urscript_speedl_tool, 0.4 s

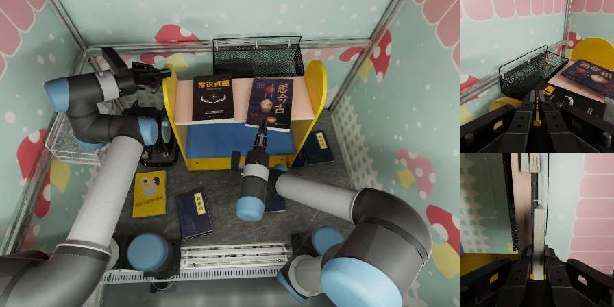R 116 648 454, 19 -2 98, -1 -100 -2, 11. L -191 520 560, 75 29 60, 62 1 -78, 4. Camera 1075, 1 88 48, 100 -1 0

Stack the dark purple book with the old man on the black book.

speedl(in_tool([0.025, 0.054, -0.004, 0.00, 0.00, 0.00]), a=5) # right
rq_move(254) # right
speedl(in_tool([0.000, 0.000, 0.000, 0.00, 0.00, 0.00]), a=5) # left
rq_move(244) # left
